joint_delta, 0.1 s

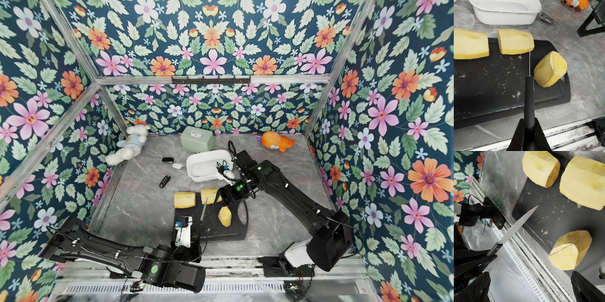R joints 36 83 74 -63 -37 9, 190 -47 205, -15 64 -75, 49 -61 -62, 85. L joints -103 72 53 -57 -51 -94, 77 49 165, 72 -31 -62, -17 -95 28, 9. Camera -112 -63 889, 63 0 -78, -1 -100 -1

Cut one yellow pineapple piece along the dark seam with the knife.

R522464461547552388501 L420522521365520464491
